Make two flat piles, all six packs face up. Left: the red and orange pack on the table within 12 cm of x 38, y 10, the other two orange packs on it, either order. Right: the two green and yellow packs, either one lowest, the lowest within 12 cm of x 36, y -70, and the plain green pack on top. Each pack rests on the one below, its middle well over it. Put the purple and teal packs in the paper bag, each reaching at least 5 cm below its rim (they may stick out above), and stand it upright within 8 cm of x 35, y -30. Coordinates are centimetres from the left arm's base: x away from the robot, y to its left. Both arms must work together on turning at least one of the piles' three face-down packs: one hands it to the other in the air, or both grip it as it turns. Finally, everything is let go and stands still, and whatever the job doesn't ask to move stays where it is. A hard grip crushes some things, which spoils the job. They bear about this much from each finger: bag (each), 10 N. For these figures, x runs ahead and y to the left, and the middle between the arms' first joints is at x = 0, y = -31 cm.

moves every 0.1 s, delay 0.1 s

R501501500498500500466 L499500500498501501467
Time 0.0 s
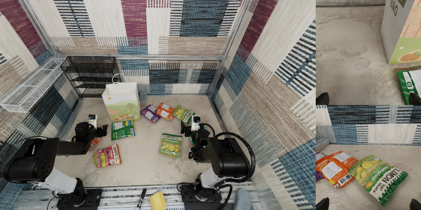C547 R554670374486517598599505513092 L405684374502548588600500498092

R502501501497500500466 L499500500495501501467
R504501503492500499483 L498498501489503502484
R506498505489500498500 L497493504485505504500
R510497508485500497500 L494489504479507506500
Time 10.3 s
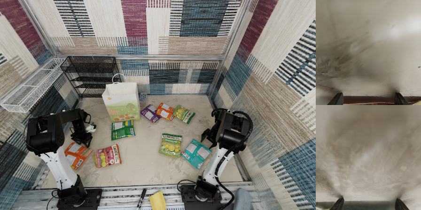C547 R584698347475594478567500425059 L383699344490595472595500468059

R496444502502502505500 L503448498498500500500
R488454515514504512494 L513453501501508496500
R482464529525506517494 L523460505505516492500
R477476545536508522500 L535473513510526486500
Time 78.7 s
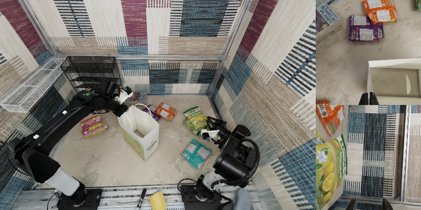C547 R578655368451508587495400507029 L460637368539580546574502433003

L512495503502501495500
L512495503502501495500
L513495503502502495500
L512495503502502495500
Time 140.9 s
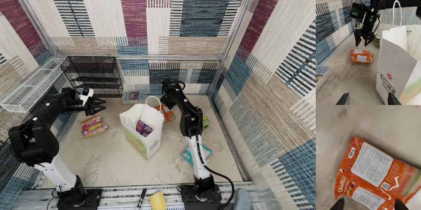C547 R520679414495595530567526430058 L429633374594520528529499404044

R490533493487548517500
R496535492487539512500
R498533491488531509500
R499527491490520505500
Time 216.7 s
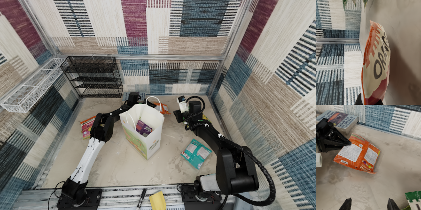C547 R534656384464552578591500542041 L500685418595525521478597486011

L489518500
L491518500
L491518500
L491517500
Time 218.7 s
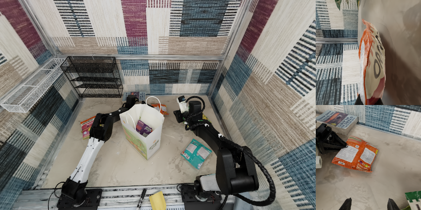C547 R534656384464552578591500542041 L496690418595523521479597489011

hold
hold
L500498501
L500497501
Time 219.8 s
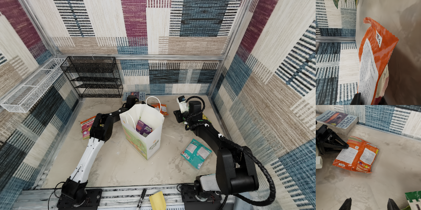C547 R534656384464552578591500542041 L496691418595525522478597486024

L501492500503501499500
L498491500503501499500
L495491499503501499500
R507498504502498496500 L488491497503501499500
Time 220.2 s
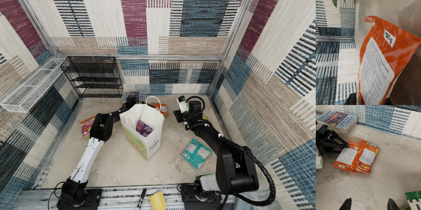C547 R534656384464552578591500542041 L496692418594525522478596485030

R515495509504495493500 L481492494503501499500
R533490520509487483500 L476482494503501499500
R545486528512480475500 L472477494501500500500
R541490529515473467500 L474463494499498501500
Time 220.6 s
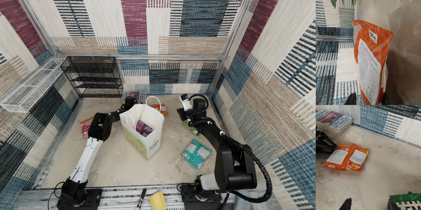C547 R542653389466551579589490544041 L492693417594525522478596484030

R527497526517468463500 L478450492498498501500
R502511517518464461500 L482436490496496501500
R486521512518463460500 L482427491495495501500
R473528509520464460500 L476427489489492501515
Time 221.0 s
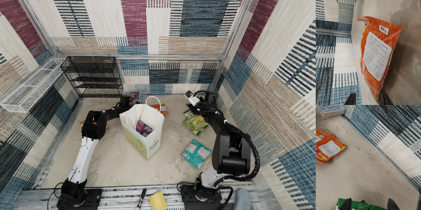C547 R554652399464549579566454559041 L485686415592530524476594475030

R467527510524465460500 L469433488483489500515
R453530507525467463500 L459443485476486500508
R444538502524469465500 L454450483471484499500
R435547496522473469500 L457456482471485499500
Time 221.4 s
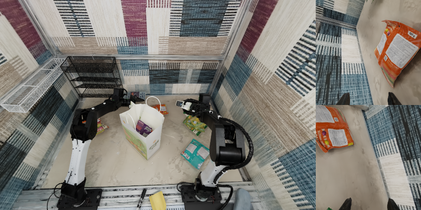C547 R544661402455548575522424561041 L476669413589535529480588456044

R432550494521478471500 L461459481472486499500
R437546494520482475500 L473467482478490499500
R443540495520486477500 L482470485484493499500
R462527499517491483500 L491472489493497499500
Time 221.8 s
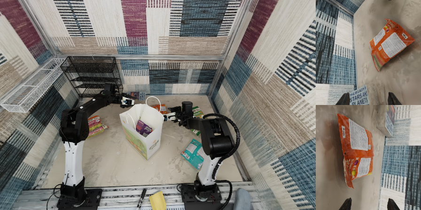C547 R520677399447549570485414549041 L464663410585543530488571431045

R476518500514495487500 L496473491
R491509500510499492500 L498471494503500499500
R498505499506501495500 L498470496505500499500
R500507496503501497500 L498469497507501499500
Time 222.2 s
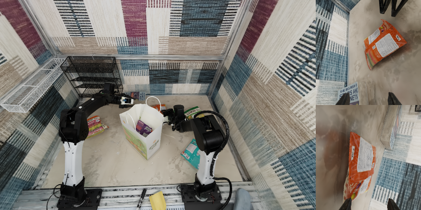C547 R512681399447545572472411535041 L463664408584546528490564424045

R499509495 L498468497507501498500
R499510494 L499470498507501498500
R498511493 L499477499506501499500
R498510494 L500489499504501499500
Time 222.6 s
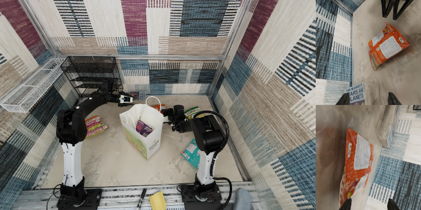C547 R512681399448544574471410533041 L462657408584545530491567426045

R499507496
R500502499 L501506499
L501506499
L501507499
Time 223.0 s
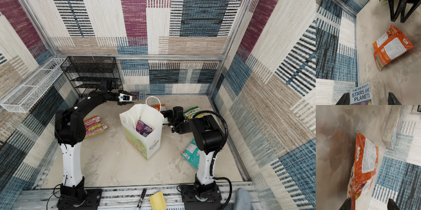C547 R512683398449545573470411534041 L462654408584544532491569429045

L501507499
L501506499
L500505500
L500504500
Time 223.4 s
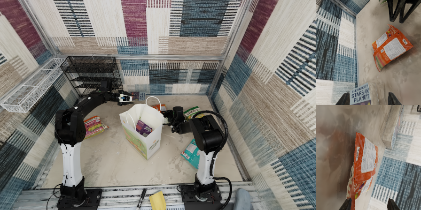C547 R512683398449545573470411534041 L462655408585543531491570429045

L500504500
L500504500
L500503500
L500503500
L500503500
L500503500
L500503500
L500502501
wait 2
R500503499
R499506499501499500500
R499515497502498500500
R497523496504497500500
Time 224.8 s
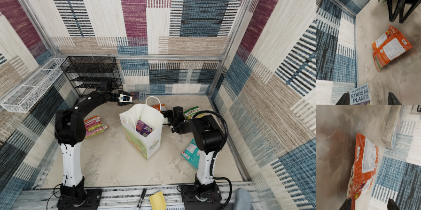C547 R512684398449545573470411534041 L462655408585543531491569429045

R496527496505496500500
R494524498507496500500
R492509504508496501500
R490497508508497501500
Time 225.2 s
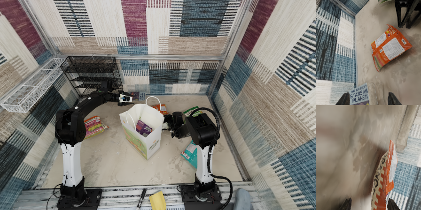C547 R512694396448545573468411532041 L462656408585543531491569428045

R488496511504497501500
R486496514503498501500
R485496518
R485497519
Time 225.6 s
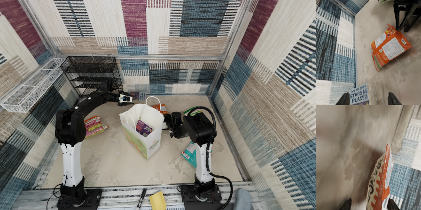C547 R509694399447541574468409528041 L462656408585544531491569428045

R487498518
R489500517
R492501512
R494502509
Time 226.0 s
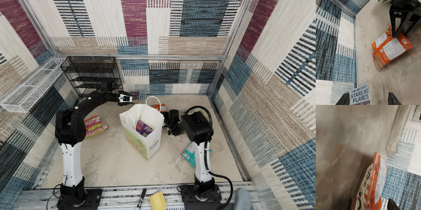C547 R505693404445539574469408525041 L462656408585543531491569428045

R496502506
R498501505
R498501504499501500484
R498501505499501500484
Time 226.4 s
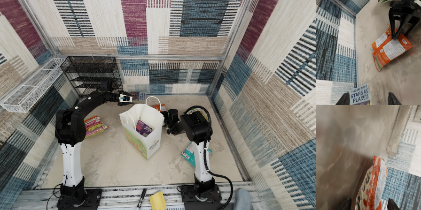C547 R504694404445540573468409526038 L462656408585543531491569428045

R498501505499501500475
R498501504499501500483
R499501502499500500492
R499499501
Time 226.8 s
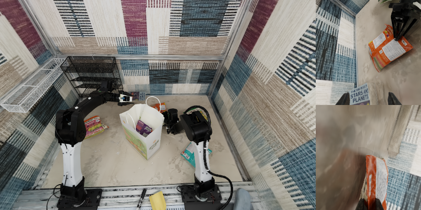C547 R504694405446541573468409526011 L462656408585543531491569428045

hold
hold
hold
hold
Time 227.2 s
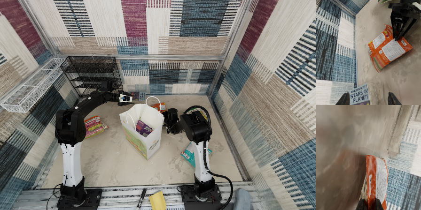C547 R504694406446541573468409527011 L462656408585543531491569428045

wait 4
R501496501
R501493502
R502483504
R504474506
R505460509500501501500
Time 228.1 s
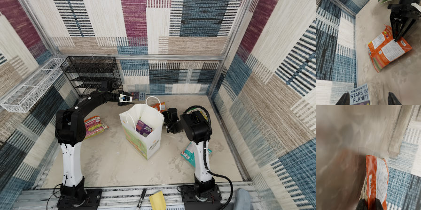C547 R504694406446542573468410528011 L462656408585543531491569428045

R507447511
R508437513501500503500
R508430515502500504500
R509431515499500507500
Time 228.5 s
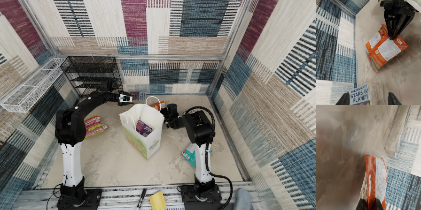C547 R504687408447547570466412534011 L462656408585543531491569428045

R509436512494499510500
R509444507486499514500 L502494497490498497500
R508450502480498516500 L504489494480497494500
R508454498475498519500 L506482490467495490500
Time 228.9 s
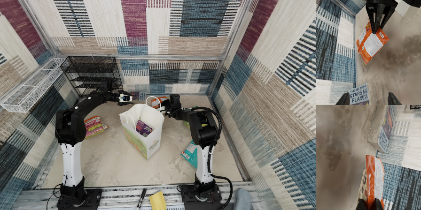C547 R506674414444550566474414543011 L462654408585544530492567426045

R506457494472498521500 L508482484457494486500
R502464490469497523500 L509486480454494486500
R499474486466497524500 L508491478454494486500
R494486482463496525500 L506497482466496490500
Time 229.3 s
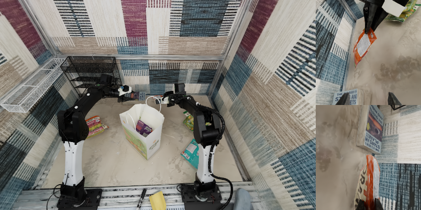C547 R508659416436554555489423563011 L464646407588542523504541409045

R491493478461496525500 L504502486478498494500
R487491475461496525500 L503503491487500496500
R484484473462496526500 L503503494493501497500
R479479472464496526500 L503502496496502498500
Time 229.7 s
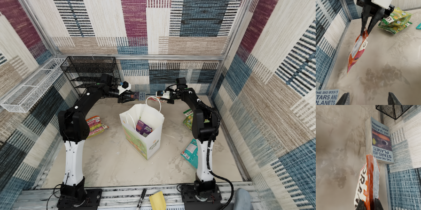C547 R506657414425555536502448585011 L465646404589541518510520403045

R476477471464497527500 L503502497497502498500
R472477470465497527500 L502502497
R469477469465497526500 L502501498
R467477471468496525500 L501500498
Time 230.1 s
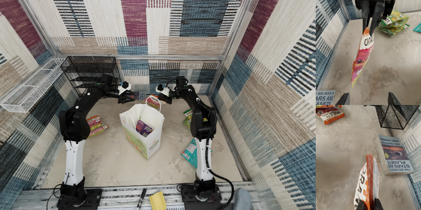C547 R501652409415548521512479597011 L465646403590540515509517402045

R466477472470495524500
R475481478477495520500
R484484482483496516500
R492486487490496512500
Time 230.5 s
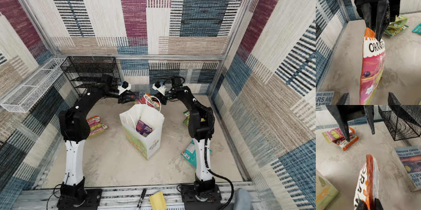C547 R492649403408538510513507599011 L465646403591540515509516402045

R496486490495496509500
R497484490498496508500
R498485490500495507500
R498486490500495507500
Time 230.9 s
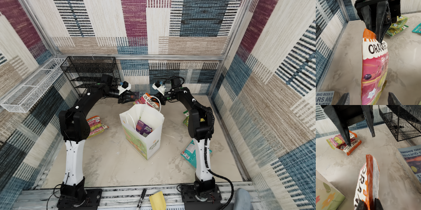C547 R491649403407535509514514598011 L465646403591540515509516402045

R498486490501495506500
R499487491501496506500
R499488493501497504500
R500488494501498503500
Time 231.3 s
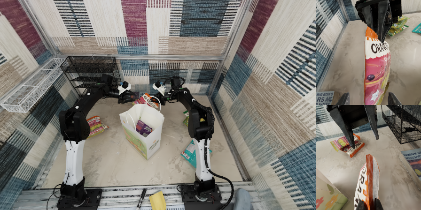C547 R490649401405532505511516598011 L465646403591540515509516402045

R501487497502499502500
R501488498
R501491499
R501496500
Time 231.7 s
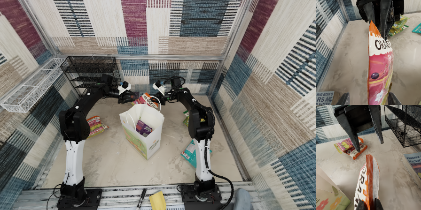C547 R490646400404529504509516598011 L465646403591540515509516402045

hold
R501503502
R501504502
R501504502
R501503502
R501503502
R500503501
R500503501
R500503501
R501503501
R501503501
R500503501
R500503501 L503498500501499501500
R500503501 L505496499501498501500
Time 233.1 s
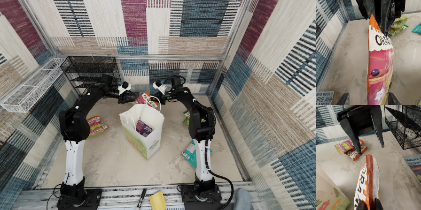C547 R490645400404529504509515599011 L465646403591540515509516402045

R500503501 L511490498503496502500
R500503501 L516482497505494503500
R500503501 L520475498507494502500
R500503501 L521468501509495501500
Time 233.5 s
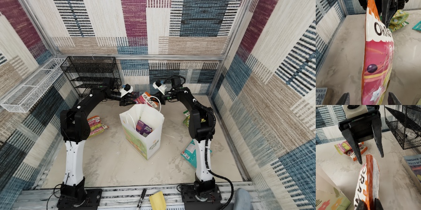C547 R490645400404529504509515599011 L468651402589543515511512401045

R500503501 L519472505509496500500
R500502501 L516481508507496500500
R500502501 L514486507505496500500
R500502501 L513488507505497500500
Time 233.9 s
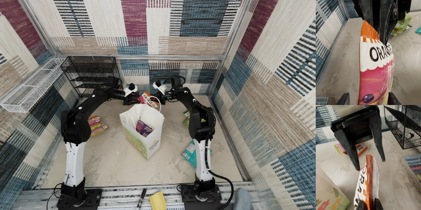C547 R490645400404529504509515599011 L474648402589542518512516402045

R500502500 L511490506504497500500
L508491506504497500500
L505492506503498500500
L503493505503498500500
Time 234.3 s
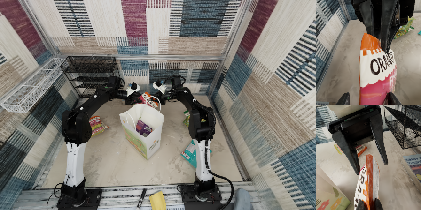C547 R490645400404529505509515599011 L477648403589542519513517402045

L502493505503498500494
L502493505503498500494
L502493505503498500500
L502493505503498500500
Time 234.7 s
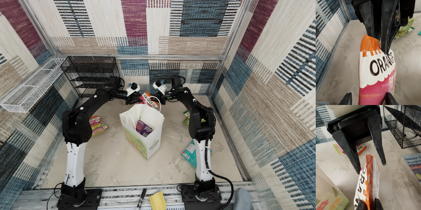C547 R490645400405530505510514598011 L477648403589542519513517402039

L501493504503499500500
L501493504503499500500
L500494503503499500484
L500495502502499500484
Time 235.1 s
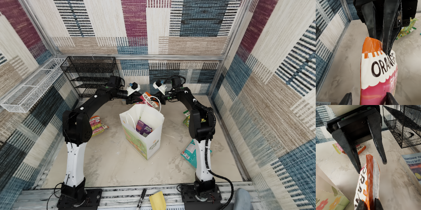C547 R491645401405530506510514598011 L477647403588542521514518403036

L499497501501500500492
L499498499
L499498498
L499501497
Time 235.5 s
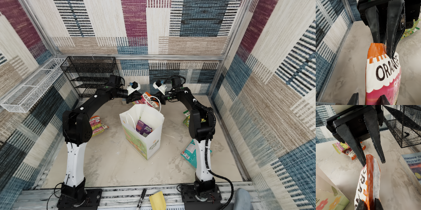C547 R491646401405530506510514598011 L478646405588541523515521403024

L499503497498501500485
L499503497498501500485
L499502498499500500493
hold
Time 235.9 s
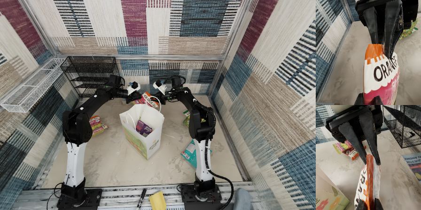C547 R491645401405530505510515598011 L478646404588542522514520403011

hold
hold
hold
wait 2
R499498500
